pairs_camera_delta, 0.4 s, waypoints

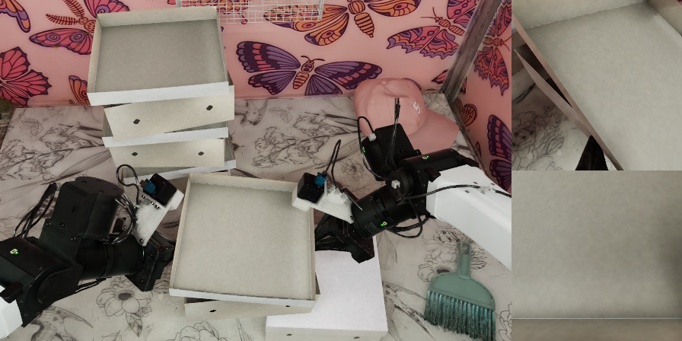R 93 118 727, -72 48 51, 10 -65 76, 0. L -122 122 698, 60 8 80, 72 38 -58, 0. Camera 803, 1 -62 -78

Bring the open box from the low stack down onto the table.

R: position x=-107 y=-23 z=+13 rotation rx=+5.4 ry=-8.7 rz=-10.6 | L: position x=-77 y=+36 z=-11 rotation rx=-1.4 ry=-0.2 rz=+2.2
